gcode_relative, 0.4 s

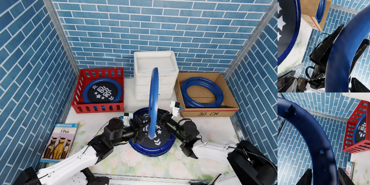R 306 5 257, 60 79 15, 26 -1 -97, 37. L 227 26 239, 44 -87 -21, 31 -7 95, 79. Camera -76 72 885, 62 1 -79, 5 -100 3

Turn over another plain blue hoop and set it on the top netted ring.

T1 G91 G1 X-0.6 Y0.4 Z0.8 A0.0 B-0.1 C0.2 S23.8
T2 G91 G1 X-0.9 Y-2.6 Z-1.6 A0.3 B0.2 C-0.4 S64.2
